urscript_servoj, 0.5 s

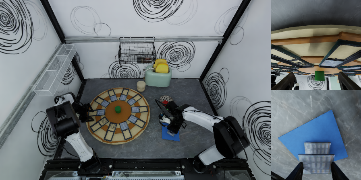R joints 28 89 52 -53 -1 -27, 219 -190 52, -1 0 -100, 82 -58 0, 51. L joints 26 112 77 -66 27 -74, 314 383 70, 8 -48 -87, 97 25 -5, 74. Camera -123 66 885, 64 0 -77, 0 -100 0
servoj([0.4957, 1.5612, 0.9005, -0.9223, -0.0171, -0.4791]) # right
rq_move(119) # right
servoj([0.4527, 1.9482, 1.3444, -1.1531, 0.4790, -1.2981]) # left
rq_move(57) # left

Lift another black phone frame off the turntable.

servoj([0.4957, 1.5612, 0.9006, -0.9223, -0.0171, -0.4808]) # right
rq_move(131) # right
servoj([0.5542, 1.6137, 0.9980, -0.9810, 0.4926, -1.5430]) # left
rq_move(55) # left
